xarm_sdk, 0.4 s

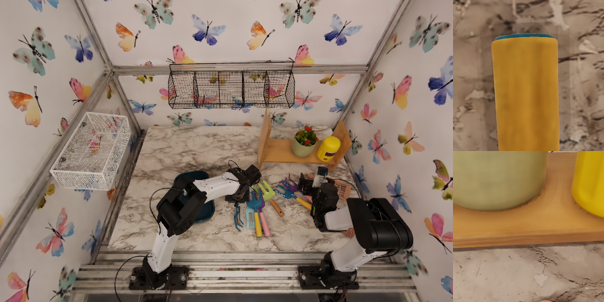R 371 -322 96, 95 -13 -28, -13 -99 3, 93. L 306 14 26, 24 1 -97, -3 -100 -2, 21. Camera -108 55 894, 62 0 -79, 0 -100 -1
right.set_servo_cartesian([371.0, -322.2, 96.3, 174.4, -73.8, -2.0])
right.set_gripper_position(850)
left.set_servo_cartesian([305.7, 14.2, 26.2, -178.8, -13.7, -1.8])
left.set_gripper_position(193)

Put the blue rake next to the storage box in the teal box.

left.set_servo_cartesian([305.9, 38.3, 141.6, -179.7, -14.2, -0.9])
left.set_gripper_position(0)
